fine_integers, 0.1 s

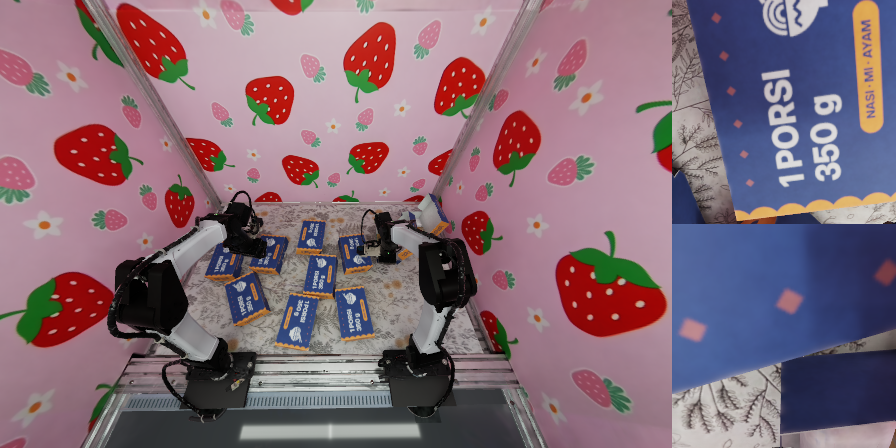R 358 -261 48, 13 -10 -99, 98 -11 14, 2. L 351 259 118, 19 -5 -98, -23 -97 0, 73. Camera -73 -51 800, 64 -1 -77, -1 -100 0
35765,-26076,4768,22298,19734,450,187,35066,25855,11776,30779,-3581,3122,7343

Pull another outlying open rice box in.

29455,-26044,4953,23309,18535,188,0,35057,25848,11766,30779,-3584,3117,7398
